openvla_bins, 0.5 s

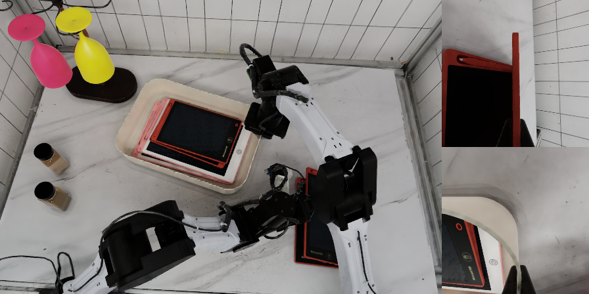R 108 -32 908, -8 41 91, 93 35 -8, 3. L 230 136 841, 83 -18 53, 45 -34 -83, 5. Camera 877, 1 -43 -90

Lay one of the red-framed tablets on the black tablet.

128 128 128 128 128 128 0 103 138 148 136 74 153 78
